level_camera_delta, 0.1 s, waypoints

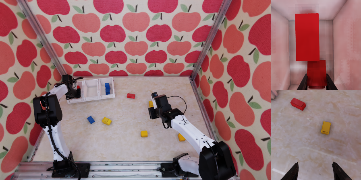R 112 741 447, -20 77 60, 95 2 30, 58. L -467 834 637, -6 91 41, 99 0 14, 31. Camera 873, -1 77 64, 100 1 0

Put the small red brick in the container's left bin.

R500500500500499500499 L495504501499498500512
